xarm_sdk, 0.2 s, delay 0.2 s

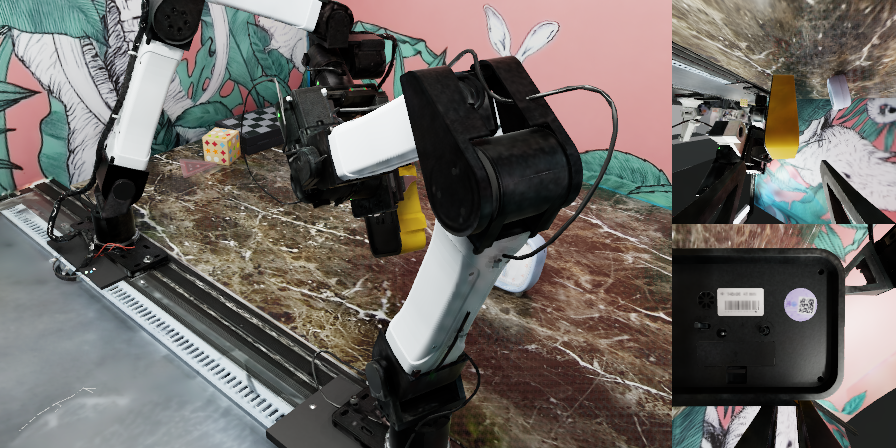R 236 -93 187, 96 -2 -30, 26 51 82, 16. L 287 33 179, -37 -81 -46, 92 -38 -8, 71. Camera -406 -567 579, 62 59 -51, 69 -73 0
right.set_servo_cartesian([235.5, -92.9, 187.2, 109.8, 29.3, 98.9])
right.set_gripper_position(141)
left.set_servo_cartesian([286.6, 33.1, 179.4, -170.1, 62.2, 76.3])
left.set_gripper_position(649)

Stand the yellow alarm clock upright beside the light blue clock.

right.set_servo_cartesian([235.7, -93.1, 189.3, 109.3, 28.9, 98.5])
right.set_gripper_position(2)
left.set_servo_cartesian([284.5, 28.4, 177.6, -170.1, 62.3, 76.6])
left.set_gripper_position(653)
